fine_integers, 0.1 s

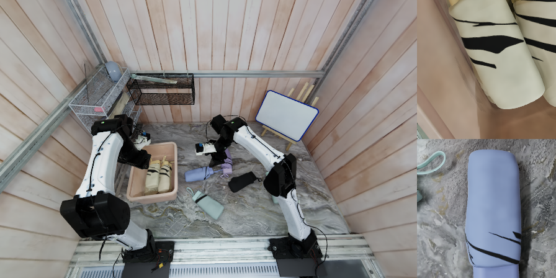R 355 50 147, -15 50 -85, 97 26 -1, 64. L 294 354 214, 6 1 -100, -31 -95 -3, 65. Camera -49 62 800, 63 -1 -77, -2 -100 0
35457,5032,14667,-16206,-21089,-4428,6443,29383,35427,21442,-30820,4832,-857,6539

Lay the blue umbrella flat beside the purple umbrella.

35549,4962,14357,-16272,-21065,-4319,6532,29386,35428,21429,-30820,4832,-858,6464
